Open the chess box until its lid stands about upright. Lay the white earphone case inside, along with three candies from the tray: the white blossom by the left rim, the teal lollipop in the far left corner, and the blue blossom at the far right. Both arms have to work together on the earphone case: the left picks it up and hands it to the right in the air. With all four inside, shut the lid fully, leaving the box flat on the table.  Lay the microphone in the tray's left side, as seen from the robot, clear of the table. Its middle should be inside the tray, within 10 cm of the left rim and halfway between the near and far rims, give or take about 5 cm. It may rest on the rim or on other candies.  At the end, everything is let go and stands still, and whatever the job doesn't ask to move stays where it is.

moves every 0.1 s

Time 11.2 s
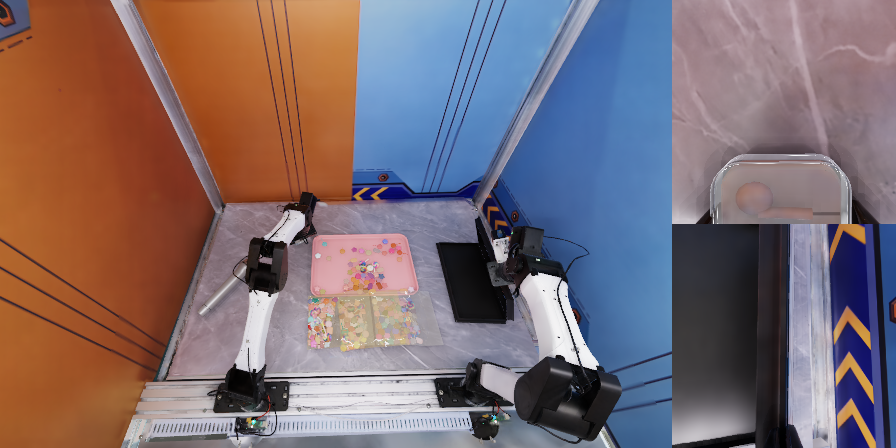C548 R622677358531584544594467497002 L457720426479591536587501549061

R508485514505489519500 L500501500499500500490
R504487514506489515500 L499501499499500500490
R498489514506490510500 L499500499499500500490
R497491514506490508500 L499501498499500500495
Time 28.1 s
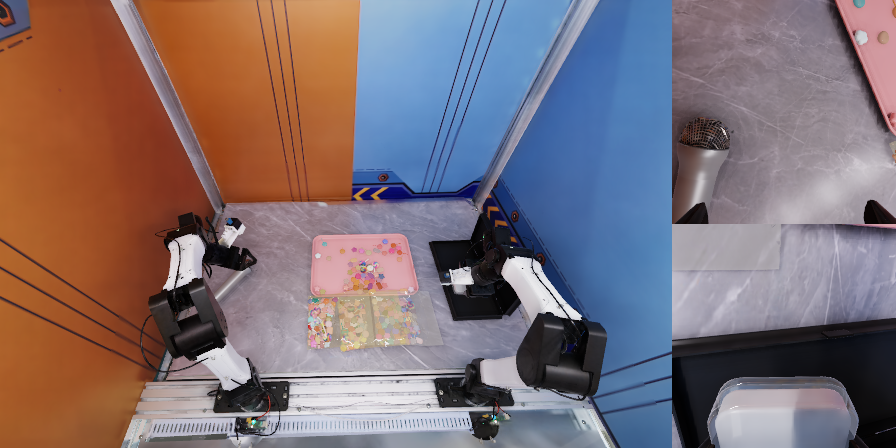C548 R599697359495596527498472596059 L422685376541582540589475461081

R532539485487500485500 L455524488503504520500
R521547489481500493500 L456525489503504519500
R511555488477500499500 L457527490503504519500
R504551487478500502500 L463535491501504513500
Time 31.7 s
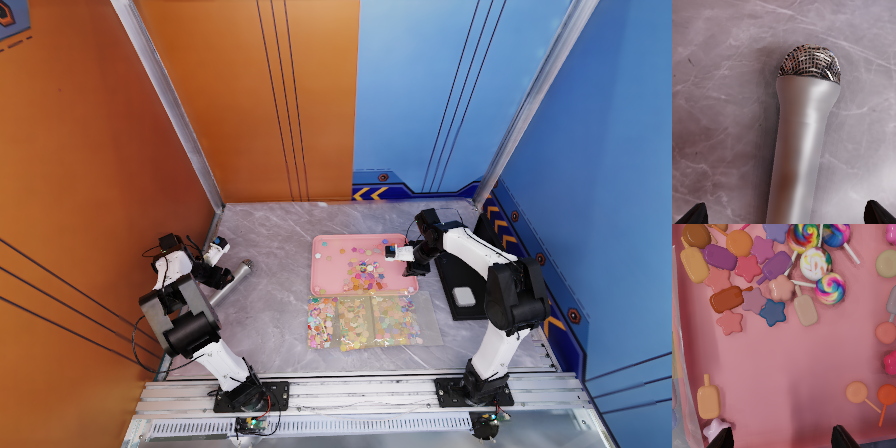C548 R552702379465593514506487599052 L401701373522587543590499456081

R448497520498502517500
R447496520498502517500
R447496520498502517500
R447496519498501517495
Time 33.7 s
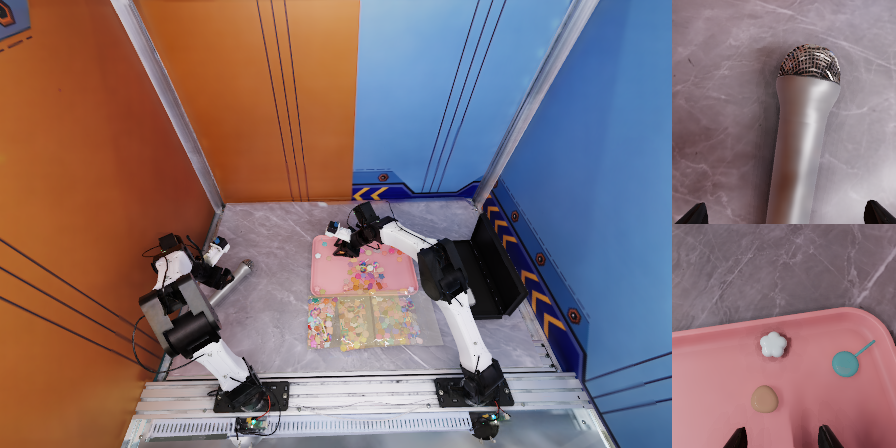C548 R494709402428569510515502599038 L401701373522587543590499456081

R479503502501499504500
R481503502501499504500
R482502502501499503500
R483502503501499503500
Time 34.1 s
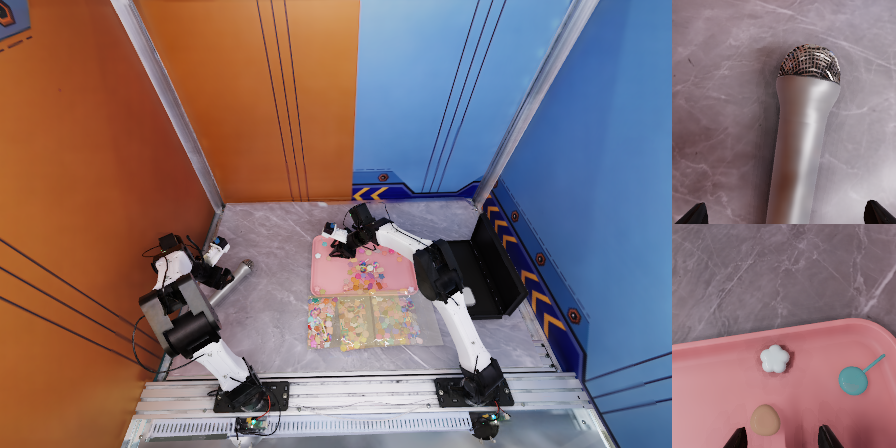C548 R491710402428568509515502599038 L401701373522587543590499456081

R483502503502499503500
R487503501
R489502500
R491501501
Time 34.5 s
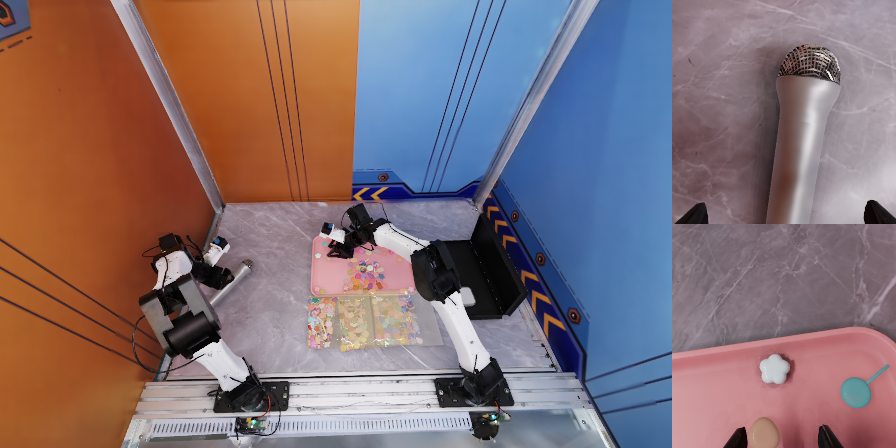C548 R489711403427568509514502599038 L401701373522587543590499456081

R491500502
R491500502
R491500502
R492500501
R495499500
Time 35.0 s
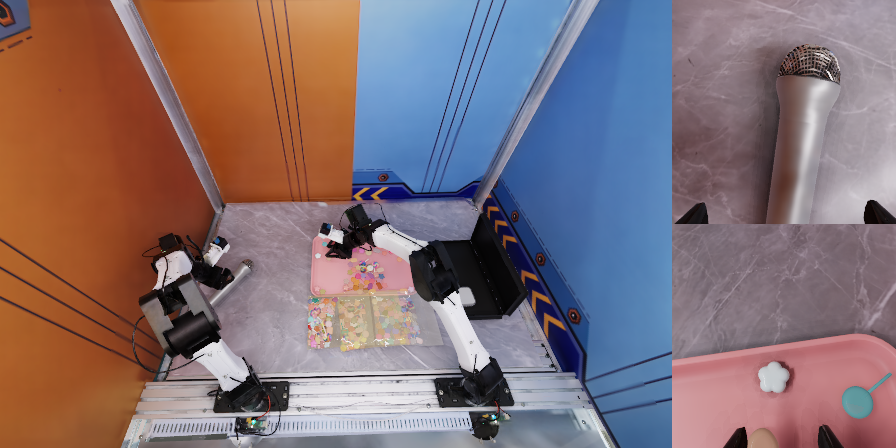C548 R488711403427567509514501599038 L401701373522587543590499456081

R497498500
R499498501
hold
hold
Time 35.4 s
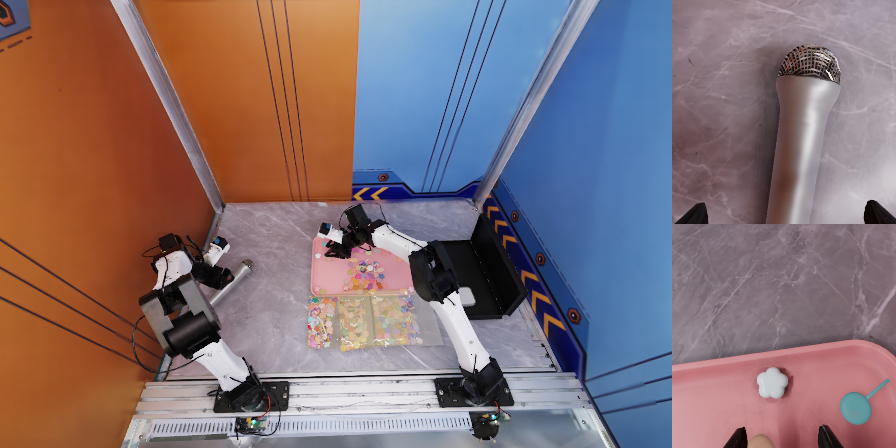C548 R487711403426567510514501599038 L401701373522587543590499456081

hold
R493504498499497500500
R486507496499495500500
R487508494499495500500
R488513490497495499500
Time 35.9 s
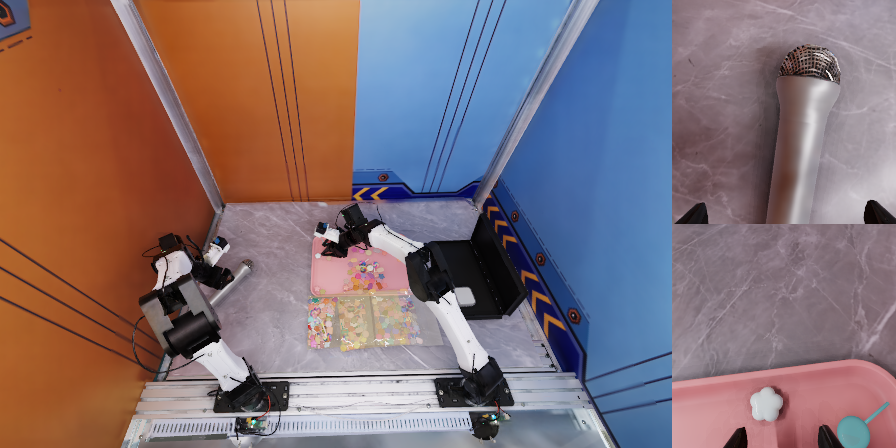C548 R483712404425565509512500599038 L401701373522587543590499456081

R490513491497496498500
R491511494498497499500
R495510494498498499500
R496509494
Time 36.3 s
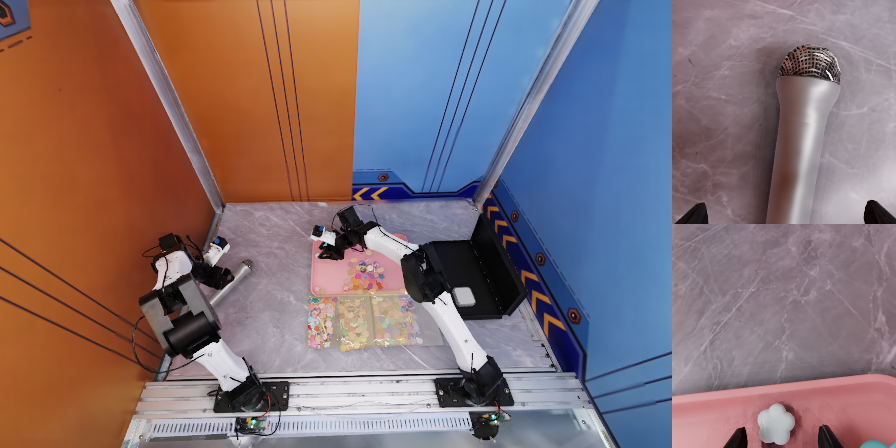C548 R480714403425566507510501600038 L401701373522587543590499456081

R495508496
R494508497
R493509497
R495508497
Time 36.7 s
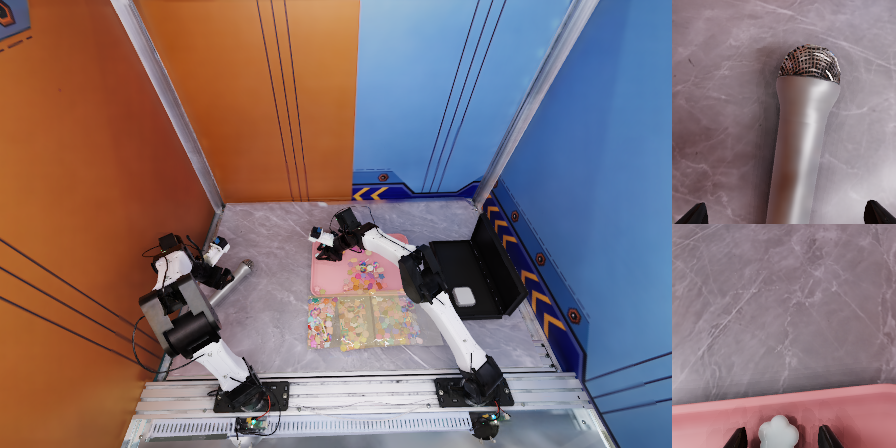C548 R478716403425566506509501600038 L401701373522587543590499456081

R497505497
R499503498
R500502499
R500502499
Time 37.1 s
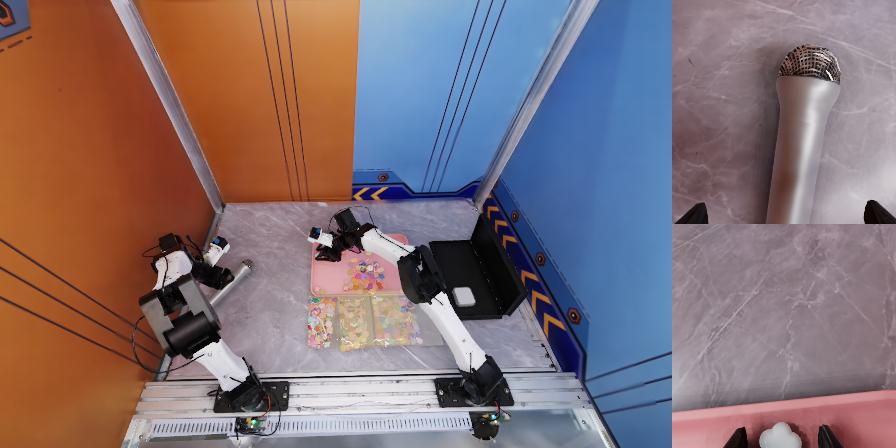C548 R478716403425565506509501600038 L401701373522587543590499456081

R501503498
R501504498
R501503498
R501503498
R501502498
hold
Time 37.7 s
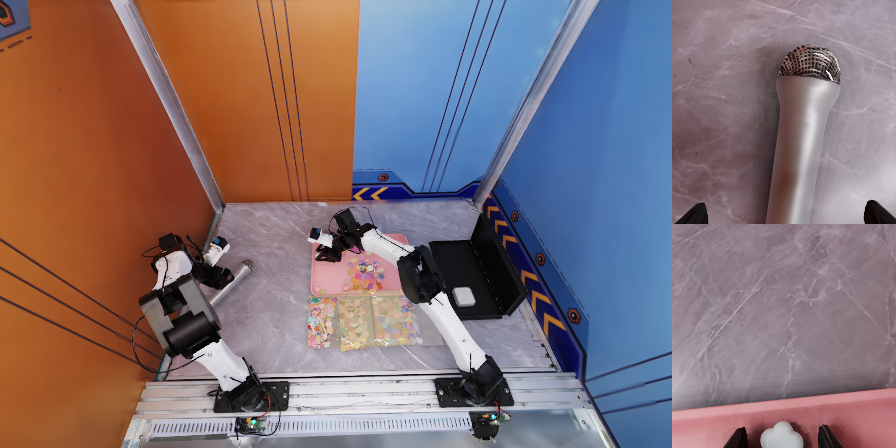C548 R478717403425566506509501600038 L401701373522587543590499456081

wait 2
R500501499500500499495
R500501499500500499495
R500501499500500499492
R500501499500500499492
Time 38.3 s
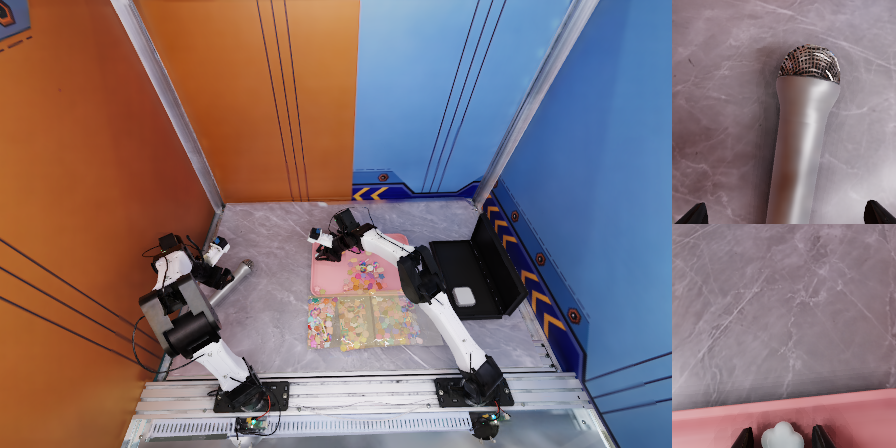C548 R478717402425566506509501600029 L401701373522587543590499456081

R501501500500500499492
R500501500500500499492
R500501500500500500492
R500501500500500500492
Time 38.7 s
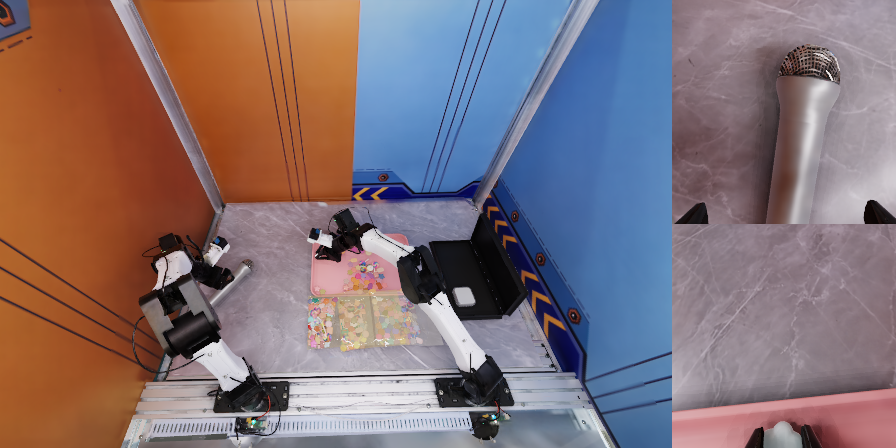C548 R478717402426567505509502600018 L401701373522587543590499456081

R501500501501500500492
R501501501501500500492
R501501501501500500495
R501500501500500500495
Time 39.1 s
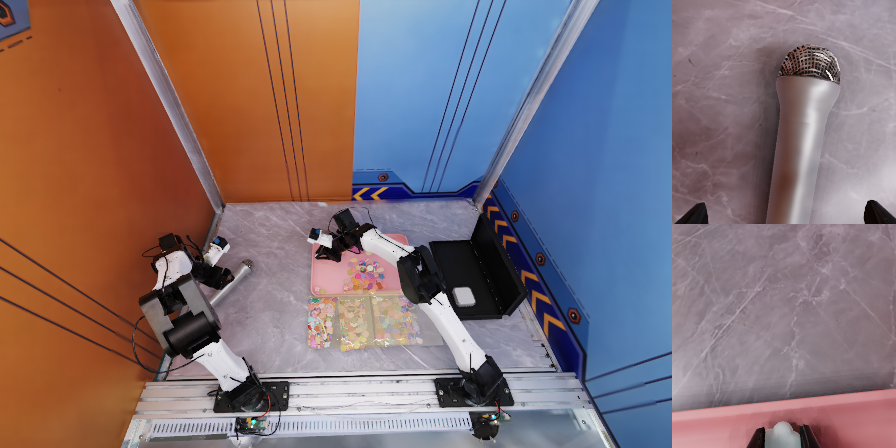C548 R478717402426567505509502600017 L401701373522587543590499456081

R504478501504500502506
R507456501507500505500
R515439501510500507500
R519422503513500509500
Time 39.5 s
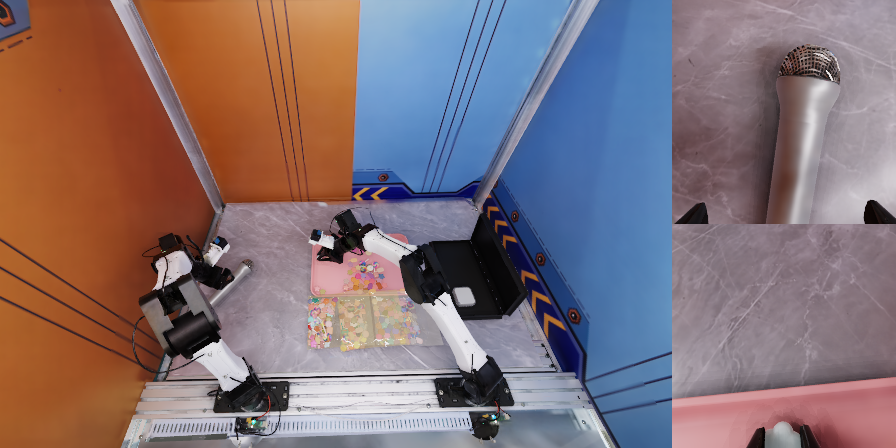C548 R480714399426567505508502600017 L401701373522587543590499456081

R512427508514500509500
R521435512512506509500
R531451510508511506500
R543467507504514504500
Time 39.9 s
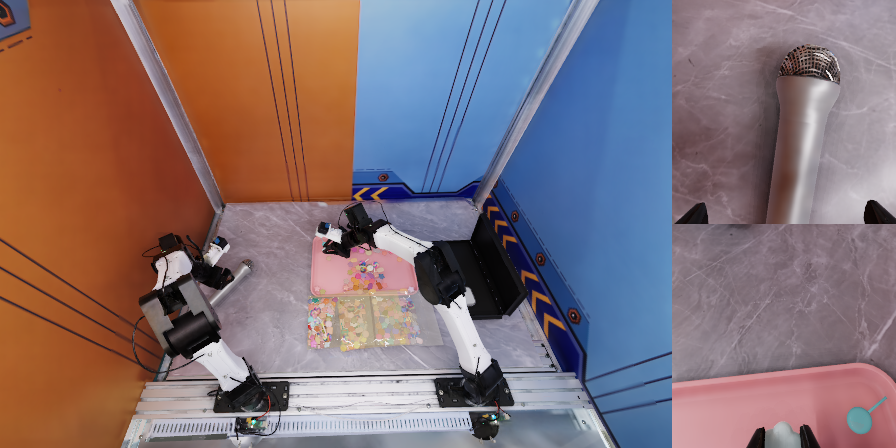C548 R487703399424564512513497599017 L401701373522587543590499456081

R546468513505517504500
R546467516507517505500
R546468515507517505500
R545468514507517505500
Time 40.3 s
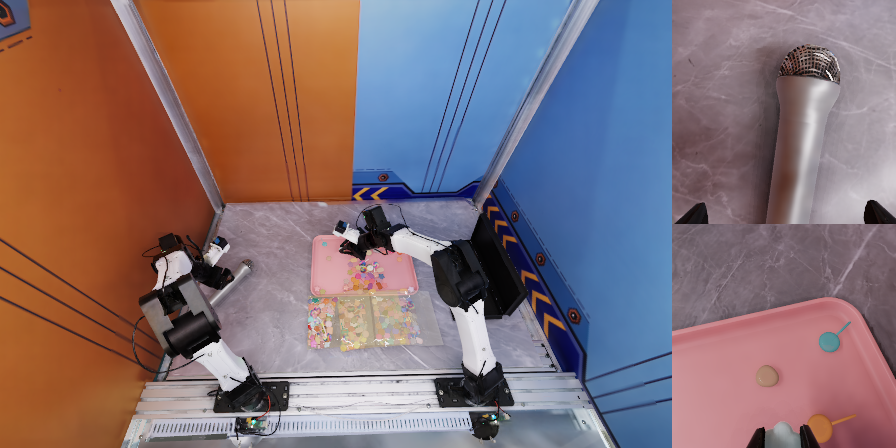C548 R503703399428566523529498596017 L401701373522587543590499456081

R545469514507517505500
R545470514507517504500
R546471514507517504500
R546472513507517504500
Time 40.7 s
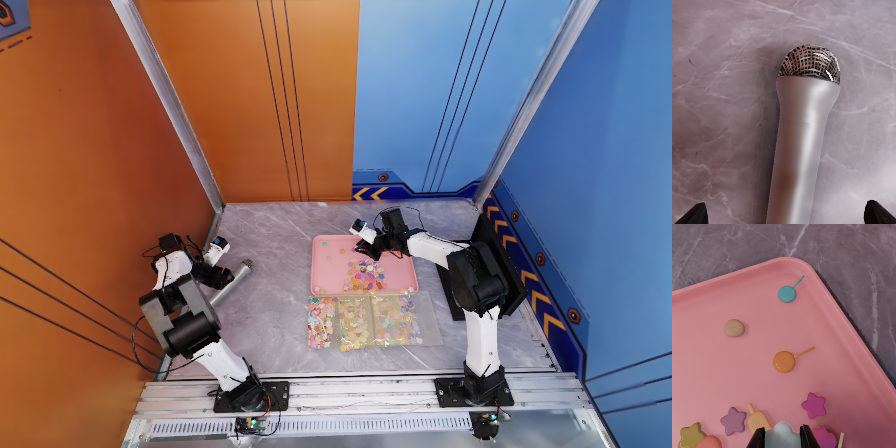C548 R517703401433566534544498590017 L401701373522587543590499456081

R547473512507517503500
R547473512507518503500
R547474512507517503500
R547475511507517503500
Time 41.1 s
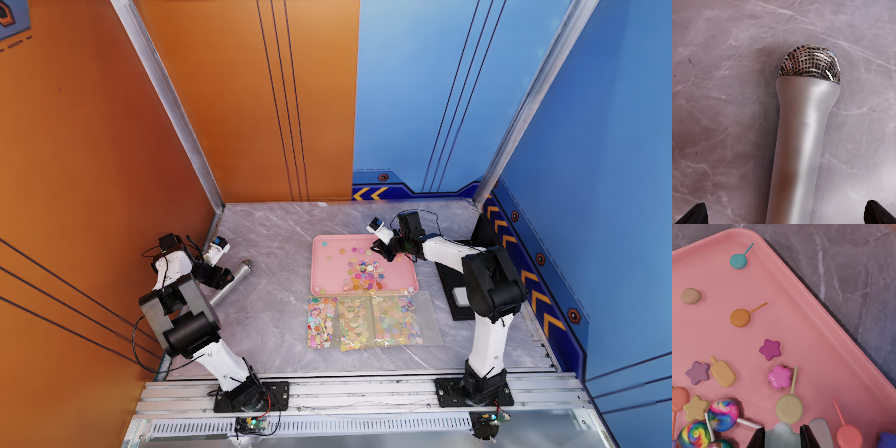C548 R532703402440567544558497582017 L401701373522587543590499456081

R548476511506517503500
R548476510506517502500
R548476510506517502500
R548477509506517502500
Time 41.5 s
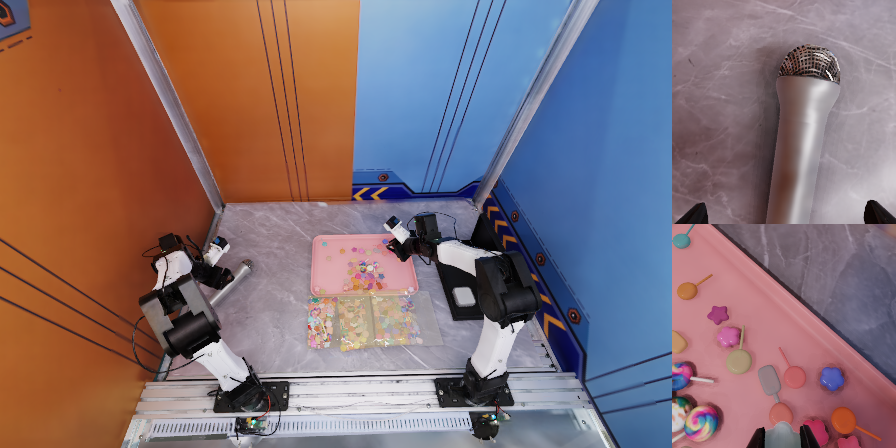C548 R547703403449568553570498571017 L401701373522587543590499456081

R548478508506517502500
R549479508506517501500
R549479508506517501500
R549479508507517501500
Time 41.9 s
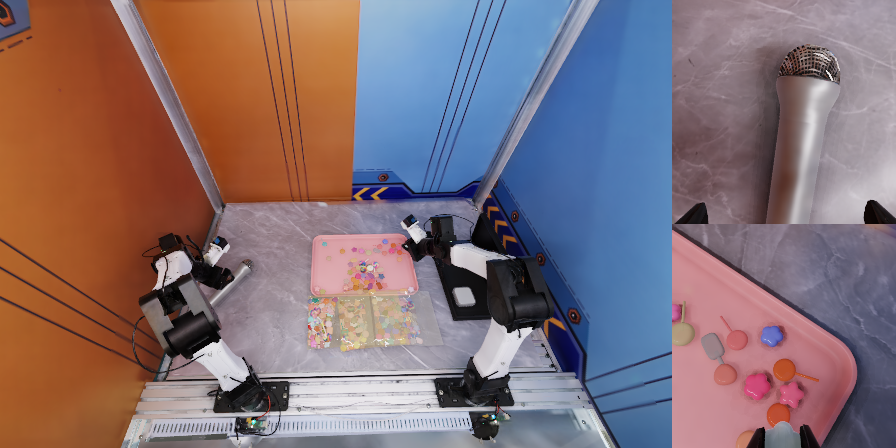C548 R562703404459569560581498559017 L401701373522587543590499456081

R550479507506517501500
R550480507506517501500
R550480507506517500500
R550481506506517500500
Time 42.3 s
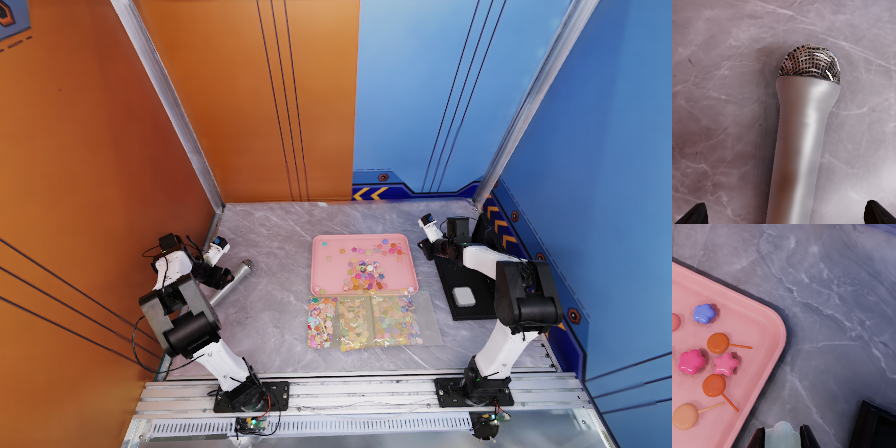C548 R577703405470570565590497544017 L401701373522587543590499456081

R550481505506517500500
R550480505506516500500
R550481505506518499500
R550483505506519499500
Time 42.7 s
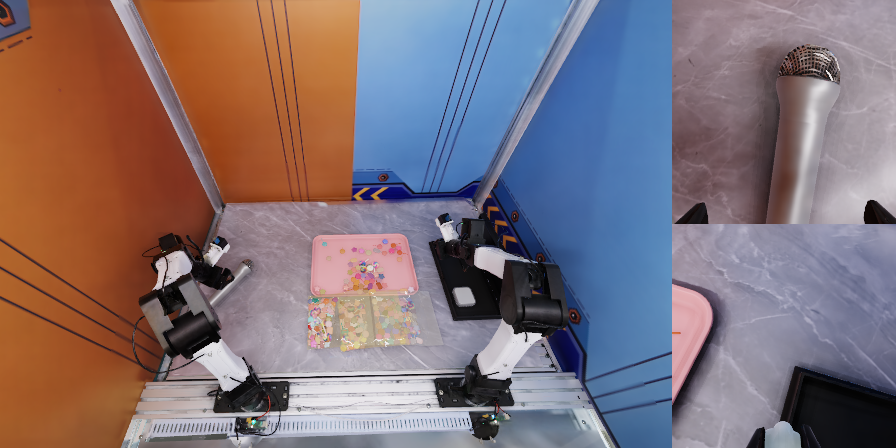C548 R592704405481571568596497529017 L401701373522587543590499456081

R541494505503515500500
R534505504500510500500
R521519504497506501500
R513530505494504502500
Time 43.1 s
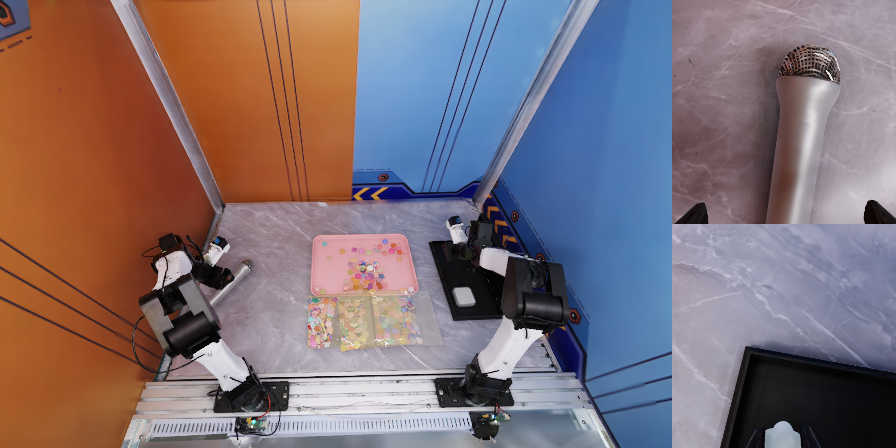C548 R600710404488574566598499520017 L401701373522587543590499456081

R507523507496502501500
R507511509499502501500
R507499510503502500500
R507495510503502500500
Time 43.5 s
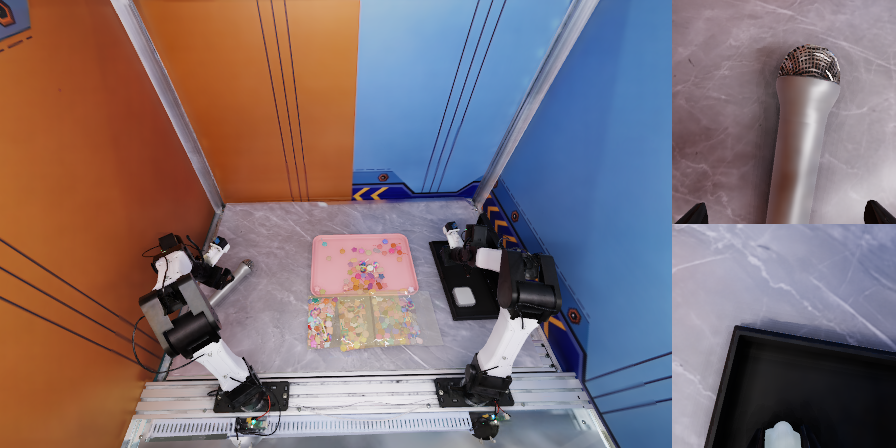C548 R600718404487578561598501520017 L401701373522587543590499456081

R507495508503502500500
R507495507503502500500
R506495505502502500520
R506495505502502500520
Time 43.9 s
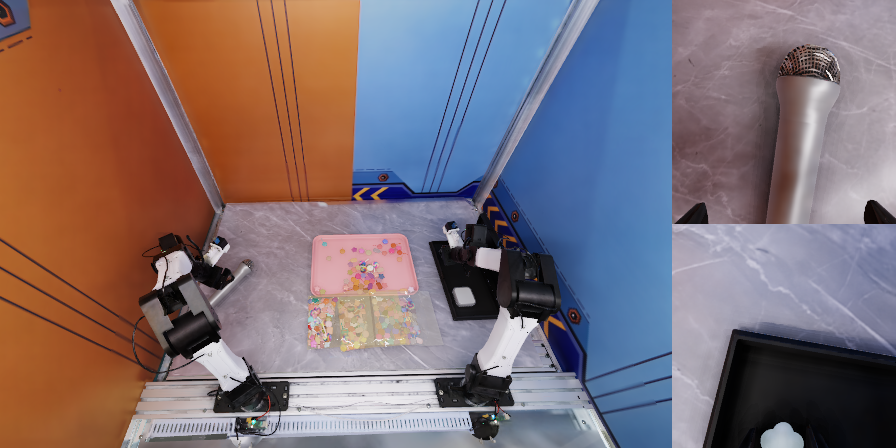C548 R600718405487578562598501520030 L401701373522587543590499456081

R506494505502502500512
R506493505503502500500
R506471505508502499500
R505448506513502498500
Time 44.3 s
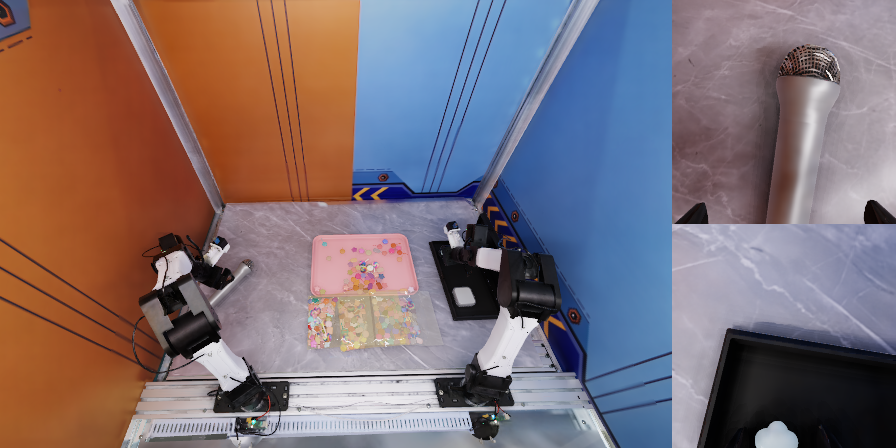C548 R601717405488577562598501519036 L401701373522587543590499456081

R493438506516500497500
R482434505517498497500
R469456501511497498500
R456480498504495500500
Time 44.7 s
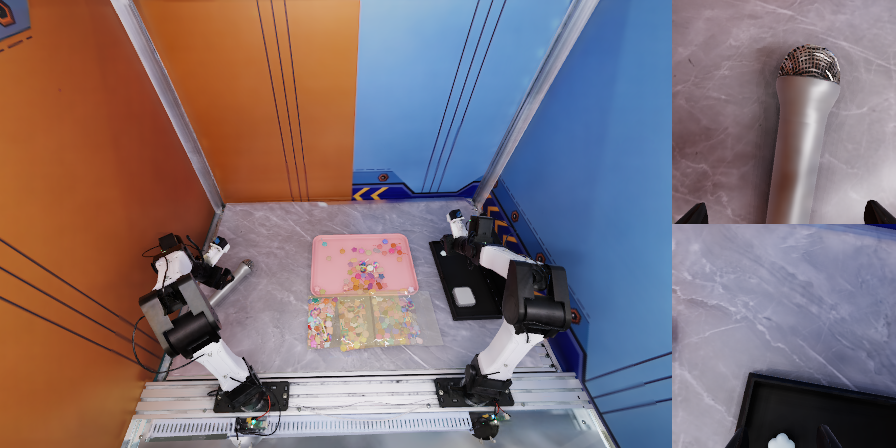C548 R597701408489568572598495520036 L401701373522587543590499456081

R452494496500495500500
R454496495500495500500
R456496495500496500500
R456496495499496501500
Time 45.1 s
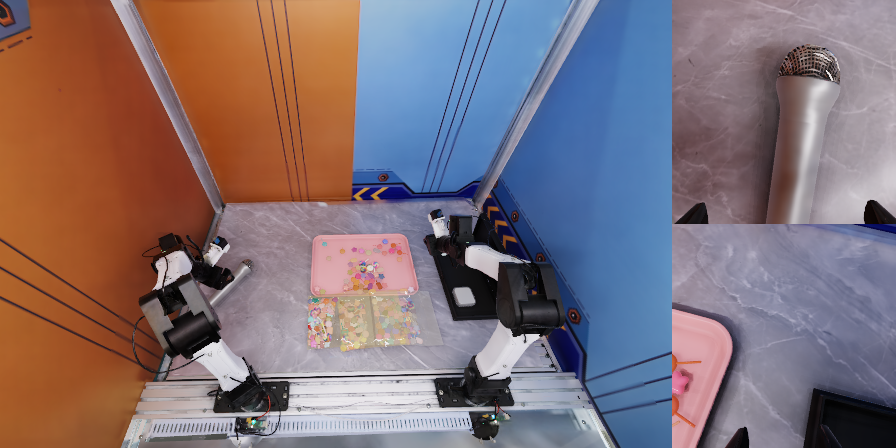C548 R581701407483569571596495527036 L401701373522587543590499456081

R455496495499496501500
R455496496499496501500
R455495499500496500500
R455494501500497500500
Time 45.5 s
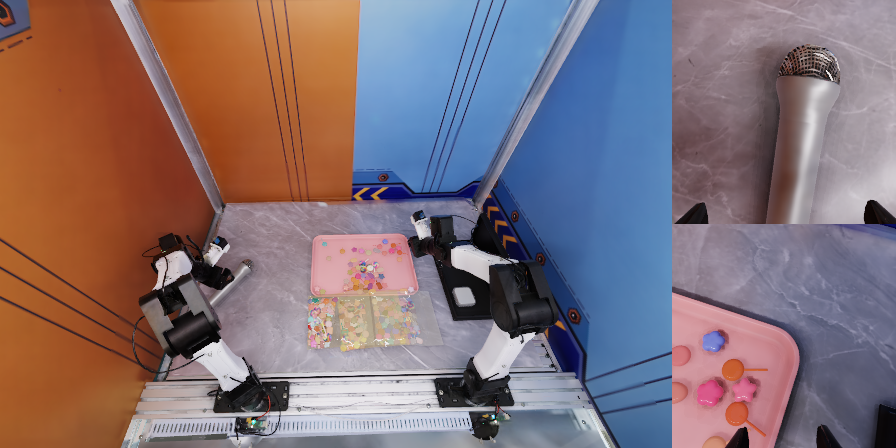C548 R566701406478570568594497533036 L401701373522587543590499456081

R455496502500497500500
R456498501499497500500
R456498500499497501500
R456498500499496501500
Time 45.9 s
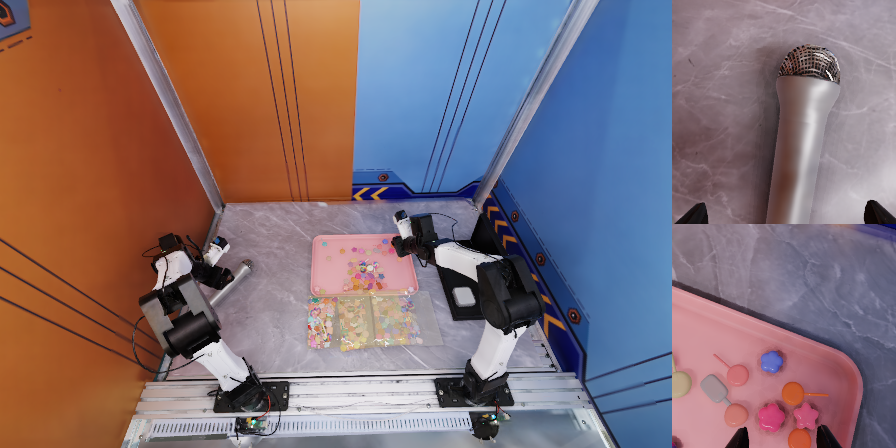C548 R551701406474570566592497539036 L401701373522587543590499456081

R456498500499496500500
R455498500499496500500
R455498500499496500500
R455498499499496500500
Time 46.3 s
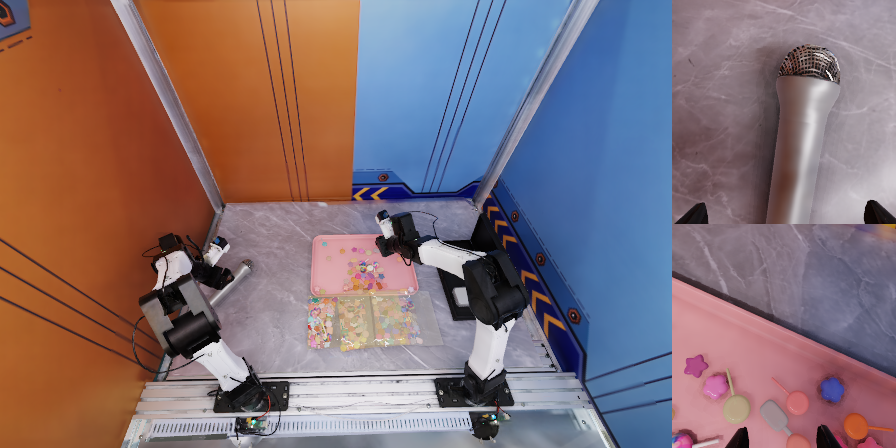C548 R536701407470571564590498544036 L401701373522587543590499456081

R455499499498496500500
R455499498498496500500
R455499498498496500500
R456500497498496500500
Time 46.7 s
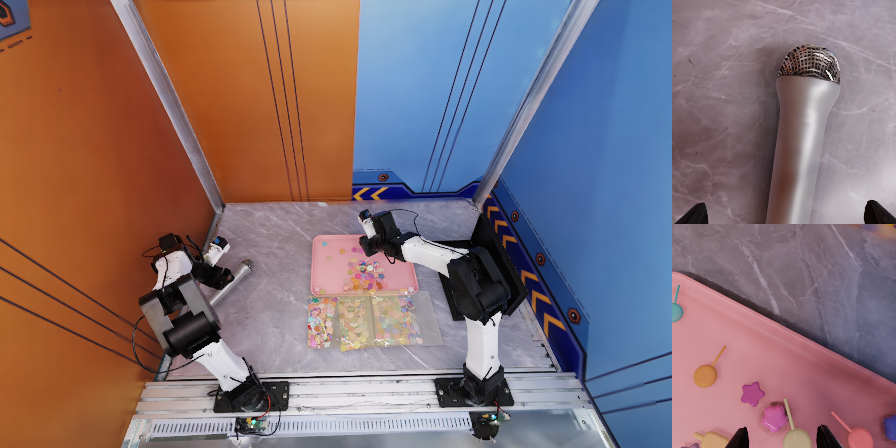C548 R521701407466572561587499549036 L401701373522587543590499456081

R456500497498496500500
R456501497498496500500
R456504498499497500500
R457507499499497499500
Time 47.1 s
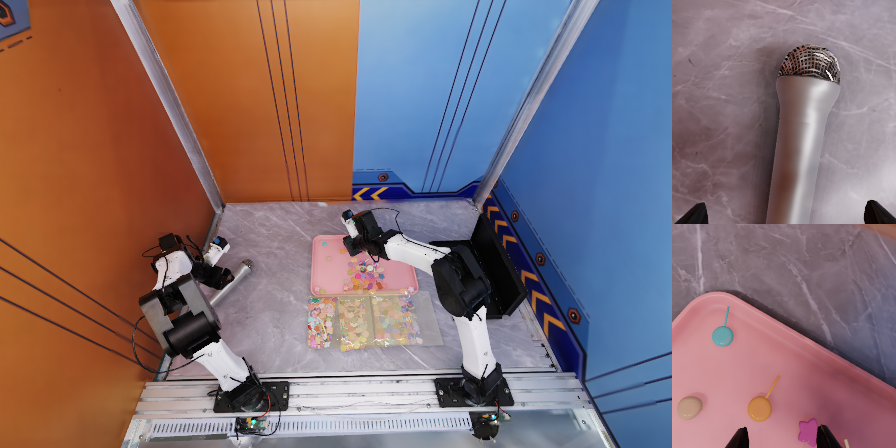C548 R507702407463572559584500554036 L401701373522587543590499456081

R461510500
R473508500
R480507501
R484506502
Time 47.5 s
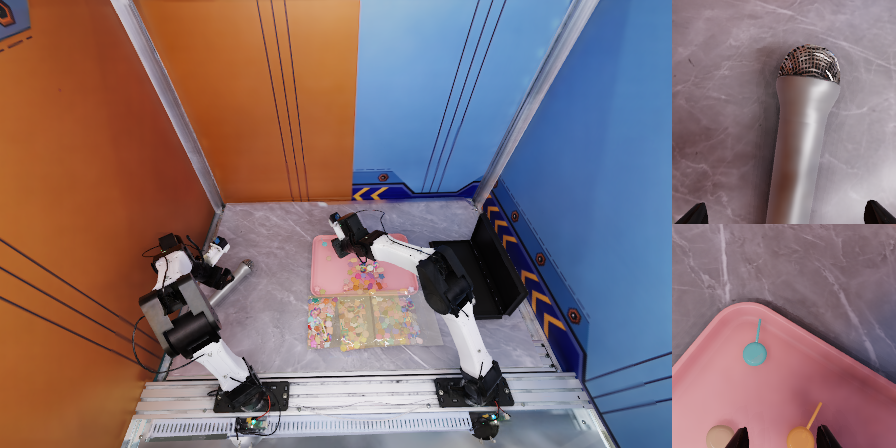C548 R498705408462573557583500555036 L401701373522587543590499456081

R483505503
R483506501
R485506499
R487504499
